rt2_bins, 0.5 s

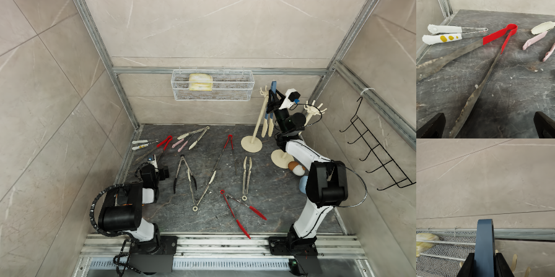R 546 -226 433, 83 29 48, 36 -93 -6, 23. L 361 356 60, 86 15 -49, 18 -98 0, 94. Camera -114 72 885, 64 0 -77, 1 -100 1

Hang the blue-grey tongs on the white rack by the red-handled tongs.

0 128 128 127 129 129 129 255 128 128 128 128 128 128 0
